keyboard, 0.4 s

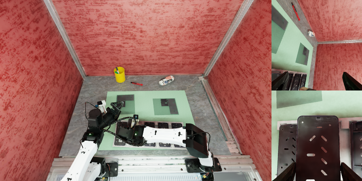R -29 809 282, -10 87 49, 99 13 -4, 74. L -104 664 379, 59 24 77, 26 -96 10, 94. Camera 883, -1 79 61, 100 2 0

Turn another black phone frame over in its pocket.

R> f2 x7 L> r1
